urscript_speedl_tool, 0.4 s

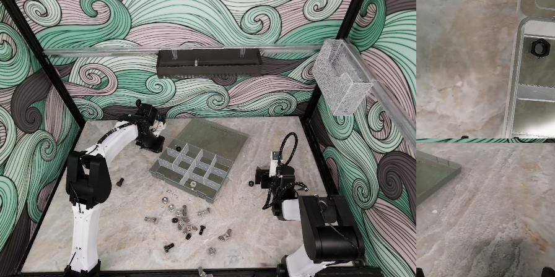R 233 805 522, 0 44 90, 100 -1 0, 93. L -230 802 628, 10 95 30, 93 1 -36, 35. Camera 881, -1 76 65, 100 2 0

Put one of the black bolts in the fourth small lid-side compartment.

speedl(in_tool([0.000, 0.000, 0.000, 0.00, 0.00, 0.00]), a=5) # right
rq_move(0) # right
speedl(in_tool([-0.115, -0.077, -0.010, 0.02, -0.19, -0.08]), a=5) # left
rq_move(156) # left
